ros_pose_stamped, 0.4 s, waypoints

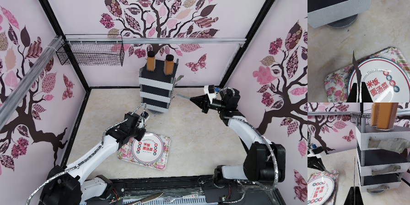R 356 -187 293, 42 90 -8, 91 -42 -3, 2. L 276 99 145, 50 -42 -75, -67 -74 -3, 7. Camera -112 80 870, 62 -7 -78, -9 -100 2
right_pose: {position: {x: 0.3561, y: -0.1870, z: 0.2929}, orientation: {x: -0.624, y: -0.386, z: -0.567, w: 0.374}}
right_gripper: {position: 0.0017}
left_pose: {position: {x: 0.2765, y: 0.0988, z: 0.1448}, orientation: {x: 0.872, y: -0.342, z: 0.331, w: 0.113}}
left_gripper: {position: 0.0068}

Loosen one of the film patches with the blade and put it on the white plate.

right_pose: {position: {x: 0.3638, y: -0.2123, z: 0.3147}, orientation: {x: -0.615, y: -0.401, z: -0.553, w: 0.393}}
right_gripper: {position: 0.0000}
left_pose: {position: {x: 0.2160, y: 0.0971, z: 0.1073}, orientation: {x: 0.903, y: -0.390, z: 0.162, w: 0.070}}
left_gripper: {position: 0.0000}
